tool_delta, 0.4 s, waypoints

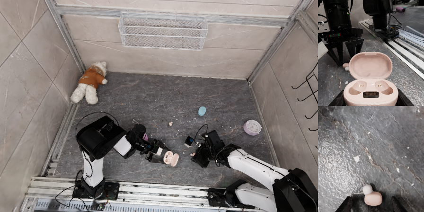R 213 853 260, -34 91 22, 58 2 82, 50. L 57 807 240, 92 17 -36, -39 20 -90, 59. Camera 869, 2 83 55, 100 -3 0

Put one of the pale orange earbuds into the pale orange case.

R503503500498501500499 L500500500500500500490
